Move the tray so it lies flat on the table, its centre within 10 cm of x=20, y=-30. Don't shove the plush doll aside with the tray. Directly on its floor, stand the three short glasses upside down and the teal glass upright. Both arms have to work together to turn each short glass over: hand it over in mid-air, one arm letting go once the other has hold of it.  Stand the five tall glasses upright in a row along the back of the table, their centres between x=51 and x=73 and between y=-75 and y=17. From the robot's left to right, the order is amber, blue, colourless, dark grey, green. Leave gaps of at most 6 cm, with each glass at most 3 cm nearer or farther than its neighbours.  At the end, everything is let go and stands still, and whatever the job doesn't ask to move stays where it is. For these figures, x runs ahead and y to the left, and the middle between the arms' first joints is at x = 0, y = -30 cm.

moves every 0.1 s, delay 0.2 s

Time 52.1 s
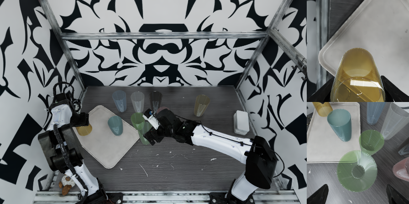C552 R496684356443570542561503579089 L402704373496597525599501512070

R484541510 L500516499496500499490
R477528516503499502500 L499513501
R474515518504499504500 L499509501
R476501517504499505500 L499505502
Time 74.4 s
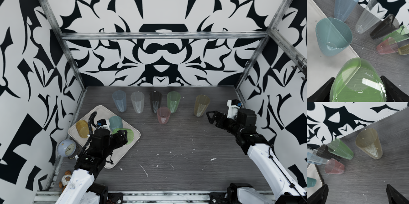C552 R582675371469550581587548504089 L459687348521561576589455512071

R543496483498508470500 L447523496480506530490
R537495486499506474500 L456524500484507524490
R533493488500505477500 L464523504488507520490
R522494492500504484500 L476522503494506513490
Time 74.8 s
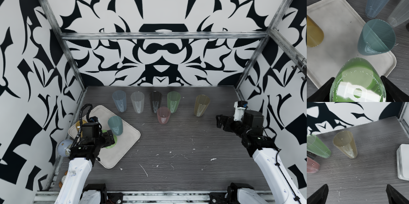C552 R593674367490557582597522496089 L442693349501577564597483519071

R513495495501502490500 L484520504498504509490
R507496497501502495500 L491514502500503506490
R505496498501501497500 L495511498499502504490
R504496498 L496507497499501503490
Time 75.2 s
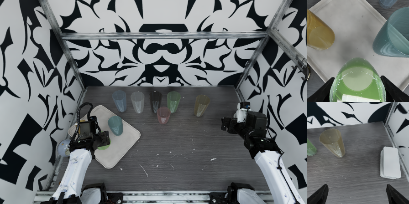C552 R600673365503558581600505493089 L434701351493583556599498516071

R503496498 L497506496
R502496499 L497507494
R501497500 L497508493
R501498500 L497507493
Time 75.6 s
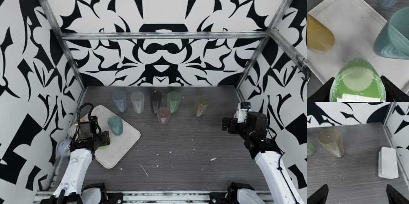C552 R601673364505558582600502493089 L434702352492582557599500514071

L498503496
L499500498
hold
hold
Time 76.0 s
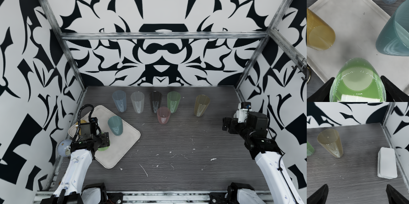C552 R601672364505557582600502492089 L433704351491583556599501514070

hold
hold
hold
hold
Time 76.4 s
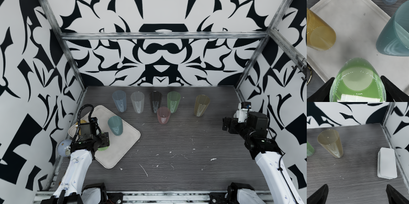C552 R601672364505557582600502492089 L433703351491582556599502514070

R508499497500503501500 L500506499
R516498493500506501500 L500510499498500499490
R527497487500511501500 L500515499
R531496484500513501500 L500516502
R534497482499514501500 L500514503
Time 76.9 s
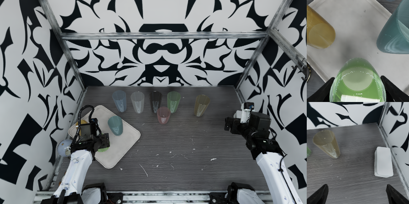C552 R605672363510557582599502487089 L433705350491583554599502514070

R535498482499514501500 L500510505
R531500483499513501500 L500504507
R527501485499511501500 L500503506
R515502491499506501500 L500503504500500500520
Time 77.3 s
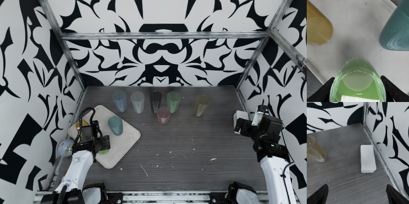C552 R618669357524556579595502470089 L433709349491584553599502514070

R506502496 L500503503500500500520
R499502500 L500503502500500500518
R497502501 L500503502
R497502501 L501496499
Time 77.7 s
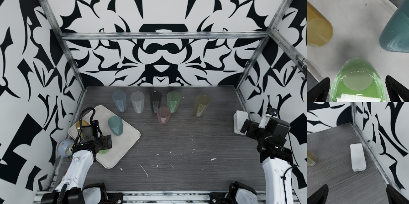C552 R624669353531556577592502462089 L433710350491584554599502514089

R497502501 L501488496
R498502501 L502478493
R498501501 L502469491
R499501501 L504466491499503501500
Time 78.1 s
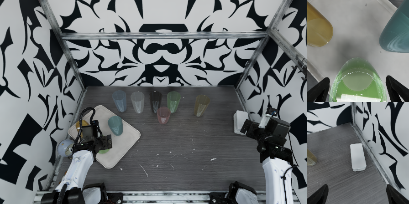C552 R624669353531557577592502462089 L433709349491584554599502514089

L505469489498505502500
L512477487495512505490
L518481487493517509490
L529485488490523512482
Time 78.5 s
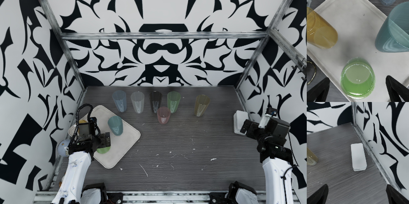C552 R623669353530557577593502462089 L433699348491582556599503512088

L535488489488526514488
L540495489484526514482
L541502488480525513488
L540508486476523511482
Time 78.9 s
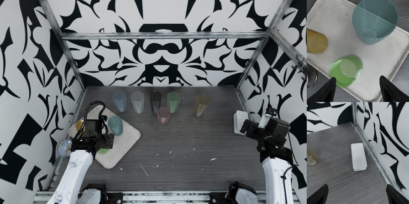C552 R623670354530557577593502462089 L444695346495586551598513487066

L539511485473521509488
L535516483473518506482
L533521482473517504488
L525526480475515501493
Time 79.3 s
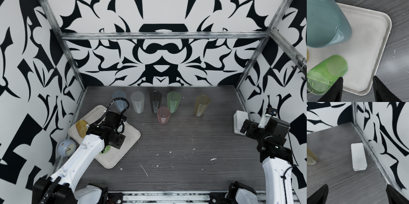C552 R623670354530557577593502462089 L458698344497595531589517458044

L521528482476514499500
L515528485482511498500
L512527489487508497500
L510516491492506497500
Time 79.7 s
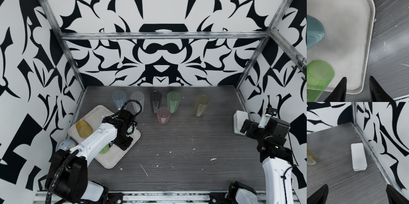C552 R623670354530557577593502463089 L465708341496600508582508443035

L507509491495504497500
L505503492496503498500
L504502491496502498500
L504501490496502499500
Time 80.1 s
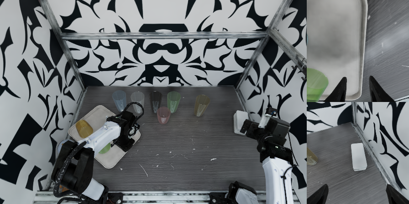C552 R623670354530557577593502463089 L466713341497600503580504440035

L504501490496501499500
L503501491496501499500
L501501493497500499500
L499501494
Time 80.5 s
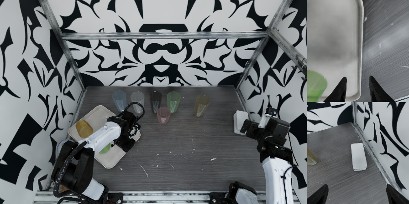C552 R623670354530557577593502463089 L467713340499600503579503438035

L499501496
L499500498
hold
hold
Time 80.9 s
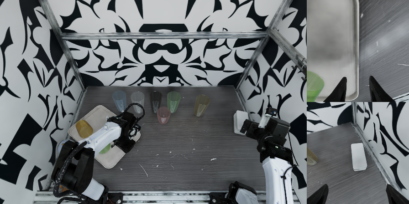C552 R623670354530557577593502463089 L468713339499600500579501438035

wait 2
L499507500500500500500
L498515499
L499523500
L500527503501501500500
L502524507
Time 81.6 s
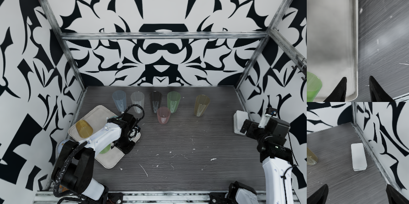C552 R623670354530557577593502463089 L467716337499600499579500438035

L503519509503501499500
L503510509504501499500
L502505508503501499500
L501503507
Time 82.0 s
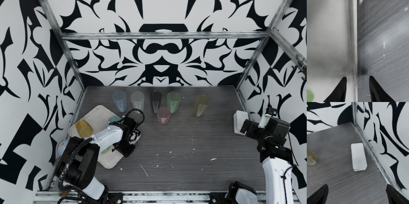C552 R623670354530557577593502463089 L467722337498600497578500438035

L501502505
L501502505
L501502504
L500502504
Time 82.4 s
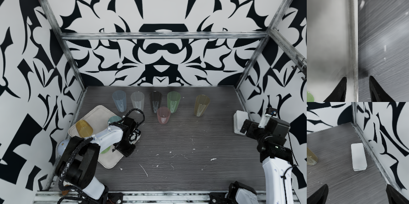C552 R623670354530557577593502463089 L467723337499600499578500438035

L500501503
hold
hold
hold
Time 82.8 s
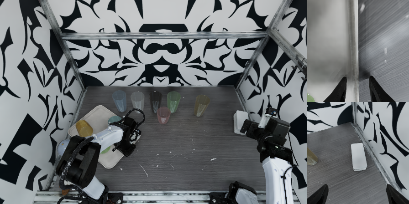C552 R623670354530557577593502463089 L467724338499600499578501437035

L500500500500499500466
L500500500500500500466
L499500500500500500485
hold
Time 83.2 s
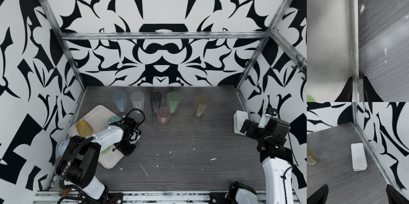C552 R623670354530557577593502463089 L467724338499600500577501437015

L500498500
L500497500
L505495499500499500497
L510494499501498500497
L518493498500496500497
L526491497500495499497
L534492496500494498497
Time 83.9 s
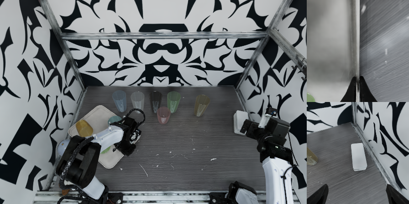C552 R623670354530557577593502463089 L468723338498600500578502438004

L539492495499492498497
L546493495499490497497
L551494495499488497497
L554494493499487497497
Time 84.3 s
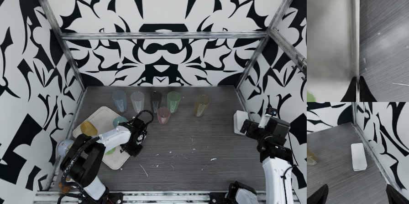C552 R623670354530557577593502463089 L477723337497600501580503440004

L556494493499486496497
L557493493498485496497
L557493493498484496497
L558493493498484496497
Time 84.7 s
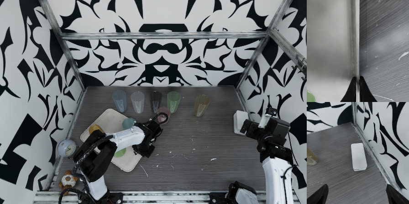C552 R623670354530557577593502463089 L493723336496600501584504445004

L558493492498484496497
L558493492498484495497
L557493492498484495497
L557493492498485496497
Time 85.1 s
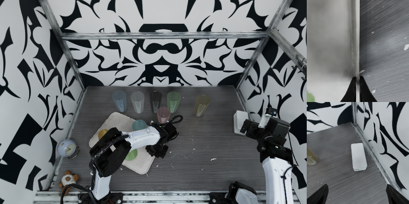C552 R623670354530557577593502463089 L508723335496600501588504453004

L557492492498485496497
L555492492498487496497
L551492492498487496497
L547492493498488496497
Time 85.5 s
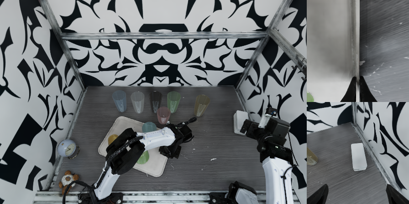C552 R623670354530557577593502463089 L527723334496600501593504463004

L544492494498489497497
L535494495498488497497
L527495495498487497497
L518496495498486497497
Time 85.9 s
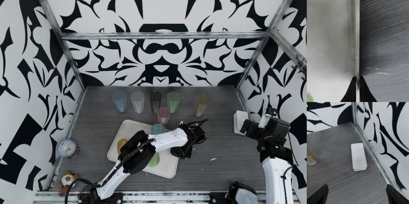C552 R623670354530557577593502463089 L539723334497600500595503470004

L515497496498486497497
L514497495498486497497
L514498495498487497497
L512497494498489497497
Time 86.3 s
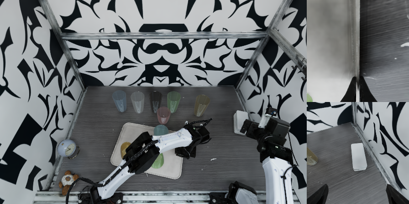C552 R623670354530557577593502463089 L545723335497600500597503478004

L510498494498491497497
L509498494498493497497
L509498494498493497497
L509498494498494497497
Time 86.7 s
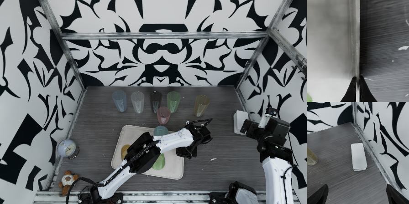C552 R623670354530557577593502463089 L546723335497600500598503482004

L509498494498494497497
L508498495498494497497
L507498496499496497497
L505498497499498498497
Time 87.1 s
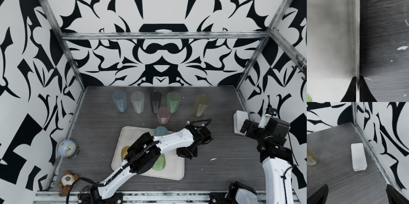C552 R623670354530557577593502463089 L547723335498600500599502485004

L503498498
L502498500
hold
hold
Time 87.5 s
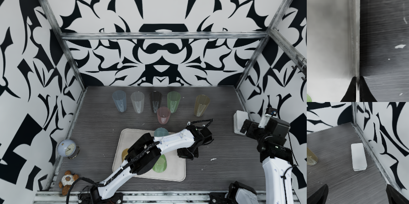C552 R623670354530557577593502463089 L548723334498600499599501488004

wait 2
L501500500499500499527
L500500500499500499527
L498501502501501500519
L492503505504502503500
L490495506504502504500
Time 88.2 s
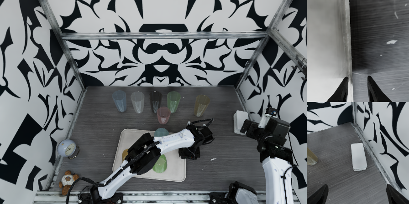C552 R623670354530557577593502463089 L550722332504600495599496490029

L489487506504502505500
L489476505504502505500
L490468506504502504500
L488467508505503504500
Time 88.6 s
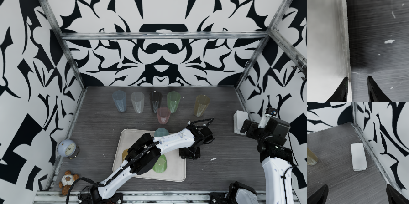C552 R623670354530557577593502463089 L551721332505600495599495490030

L486469510506503504500
L487469520512506502509
L489465529517509498509
L494460544524512494514
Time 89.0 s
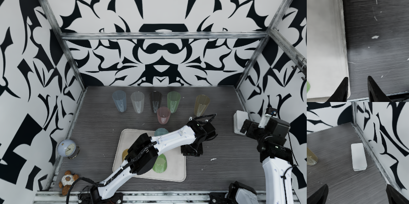C552 R623670354530557577593502463089 L552713333506600496599493489031

L498456557530514490509
L502459568534515488514
L504464571537515487509
L508468571538515487514
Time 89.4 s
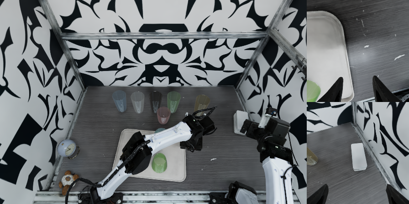C552 R623670354530557577593502463089 L552704342515598511597487478048

L512468570540515486509
L516465569541515485514
L517462569543514484509
L518459568544514483514
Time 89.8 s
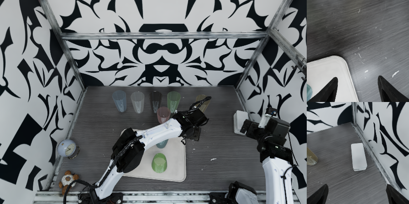C552 R623670354530557577593502463089 L553700356529591531591483463063

L519457566545513482509
L519456561544513483514
L520456556542512483509
L519462548539512485506
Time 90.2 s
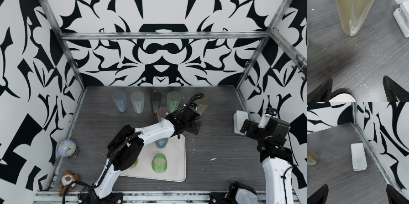C552 R623670354530557577593502463089 L557698373549569553581485443082

L517475542535510487500
L514489535529508491500
L512492530524507493500
L512492527518504495500
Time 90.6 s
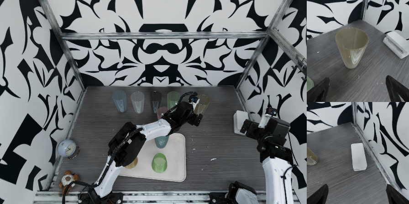C552 R623670354530557577593502463089 L563691386565542564572493431089

L513486527515502496500
L509480521512500496500
L503483514510499497500
L498489510508498499500
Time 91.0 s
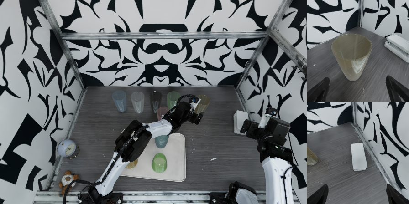C552 R623670354530557577593502463089 L567694392570532563568498426089

L497492509507498499500
L496493509506498499500
L496493509506497499500
L496494508505497500500
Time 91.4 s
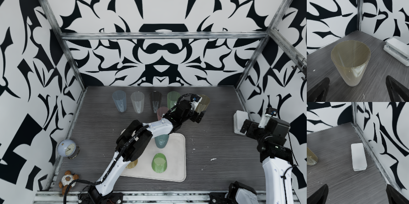C552 R623670354530557577593502463089 L568692393571529564567499426089

L497496506504498500500
L498498504
L498499503
L498500502
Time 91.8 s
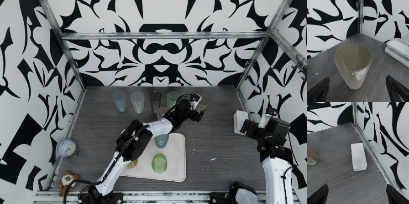C552 R623670354530557577593502463089 L568691394571526565567502426089

hold
hold
hold
hold
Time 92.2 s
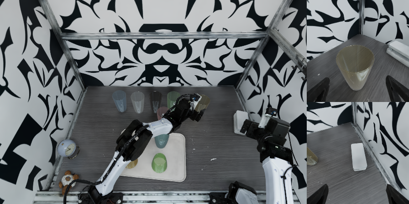C552 R623670354530557577593502463089 L567690395571525566568503426089

L502505503
L504510505
L508514509
L510516511
L512514513
L513512513
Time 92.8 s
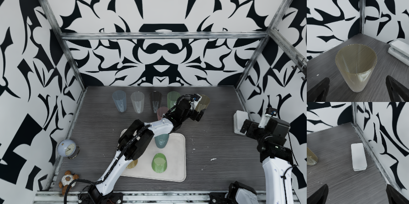C552 R623670354530557577593502463089 L569692397570525566568503427089

L513510513
L512511511
L511512509497500502500
L510513508497500503500
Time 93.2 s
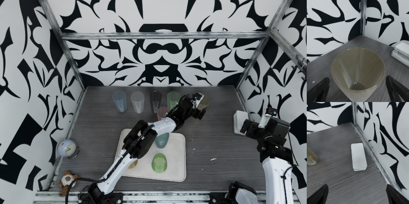C552 R623670354530557577593502463089 L574695403571522567568503427089

L508513506496500503500
L507513505496500503500
L505513503496500503500
L505512503496500503500
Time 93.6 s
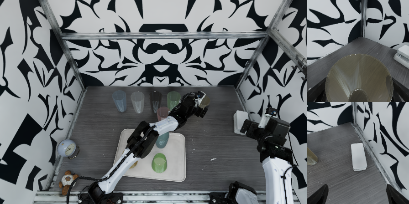C552 R623670354530557577593502463089 L577696406571522567569503427089

L502512501496500503500
L501511499497500503500
L500510498497500503500
L500509498497500502500
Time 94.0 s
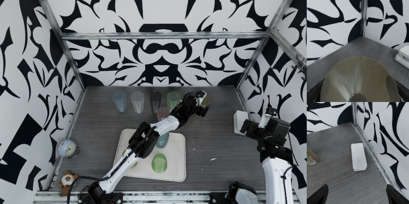C552 R623670354530557577593502463089 L579696407571522567569503427090

L500509498497501502500
L500508498497501502500
L500508498498501502500
L501506498
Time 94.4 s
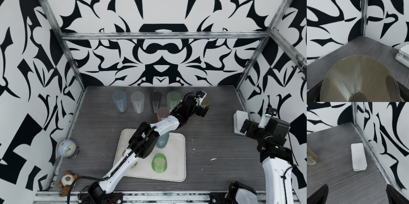C552 R623670354530557577593502463089 L578697407570524567569503427090

L501504498
L501502499
hold
hold
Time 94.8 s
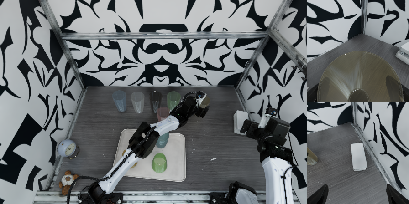C552 R623670354530557577593502463089 L578699407570526567569503427090

hold
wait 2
L501499500500500500467
L501499500500500500467
L501499500500500500477
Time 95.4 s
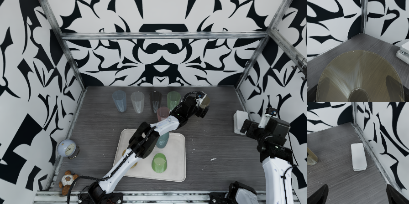C552 R623670354530557577593502463089 L578699407570526567569503427085

L501499500500500500477
L500492500500500500477
L500484500
L500469499
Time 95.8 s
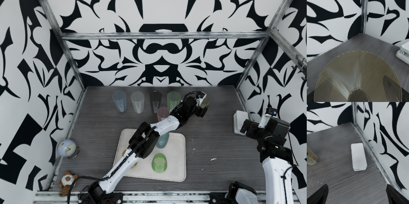C552 R623670354530557577593502463089 L578699407570526567569503427080

L499454499
L494433500502499499490
L488414500503498498490
L474399501505496499490
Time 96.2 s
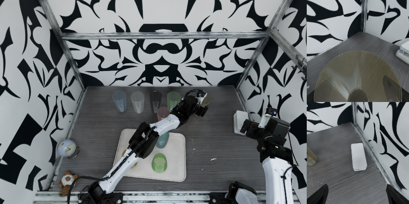C552 R623670354530557577593502463089 L578697407569530566569503427080

L462385503507493500490
L450385505509492500490
L443394506509491501490
L437412505507491502490
